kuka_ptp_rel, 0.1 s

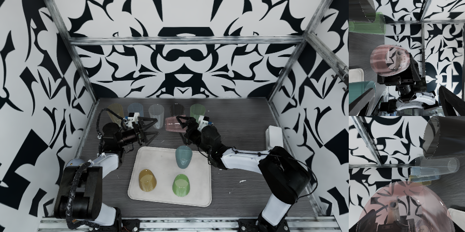R joints 41 101 52 43 -1 87, 391 35 201, 74 67 -11, -6 -10 -99, 82. L joints -2 86 36 52 64 -91, 352 144 232, 42 -91 0, -1 0 100, 90. Camera -118 66 894, 63 -1 -78, 0 -100 0

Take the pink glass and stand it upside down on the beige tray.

R: PTP_REL {A1 0.06, A2 -0.12, A3 0.06, A4 -0.14, A5 0.22, A6 -0.02}
R: GRIP(55.6)
L: GRIP(90.0)
